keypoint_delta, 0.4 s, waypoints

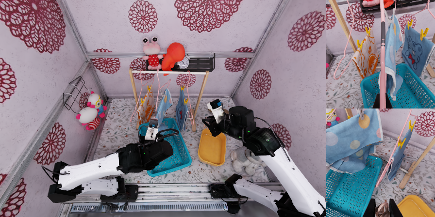R 203 529 372, -48 54 69, 83 3 55, 18. L -50 553 335, 4 30 95, 99 14 -8, 3. Camera 896, 0 76 64, 100 0 0

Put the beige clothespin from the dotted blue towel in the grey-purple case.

R574515533552564468537550468 L501500499485494503494493501
